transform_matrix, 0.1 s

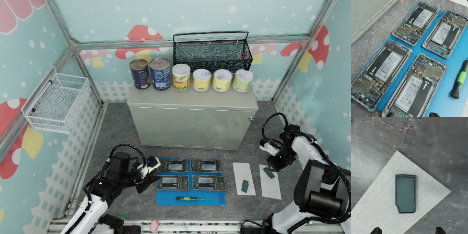R 278 -401 71, 0 0 -100, 48 -88 0, 45. L 202 144 155, 38 -70 -61, -88 -48 0, 27. Camera -91 35 908, 62 3 -78, 2 -100 -3
right matrix: 0.878 0.479 0.001 0.278 0.479 -0.878 0.000 -0.401 0.001 0.001 -1.000 0.071; gripper: 0.045
left matrix: 0.293 -0.879 0.376 0.202 -0.538 -0.477 -0.696 0.144 0.791 0.002 -0.612 0.155; gripper: 0.027

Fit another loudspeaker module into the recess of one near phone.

right matrix: 0.877 0.480 -0.004 0.278 0.480 -0.877 0.002 -0.401 -0.002 -0.003 -1.000 0.069; gripper: 0.046
left matrix: 0.295 -0.880 0.373 0.201 -0.540 -0.476 -0.694 0.144 0.788 0.003 -0.615 0.153; gripper: 0.028
